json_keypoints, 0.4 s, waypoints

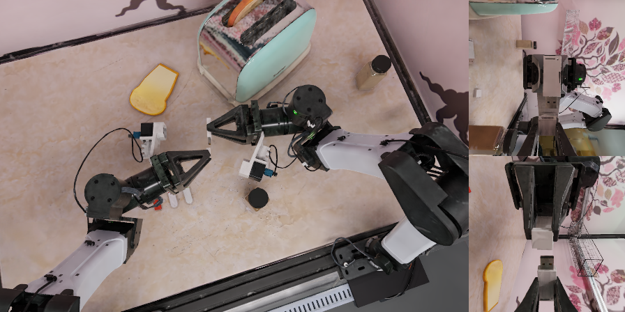R 353 -19 176, 19 98 0, 1 0 100, 16. L 303 19 174, 17 -99 -2, 3 -2 100, 16. Camera 164 7 750, 21 -8 -97, -30 -95 1
{"right": {"points": [329.5, -137.0, 176.8, 352.4, -19.3, 158.4, 352.8, -19.2, 194.5]}, "left": {"points": [282.2, 137.5, 175.9, 303.0, 19.0, 191.4, 302.1, 19.6, 155.6]}}

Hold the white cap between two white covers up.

{"right": {"points": [321.9, -133.9, 178.5, 348.0, -17.6, 161.1, 348.8, -16.5, 181.2]}, "left": {"points": [282.2, 137.5, 175.9, 302.8, 19.1, 184.1, 302.4, 19.5, 163.0]}}
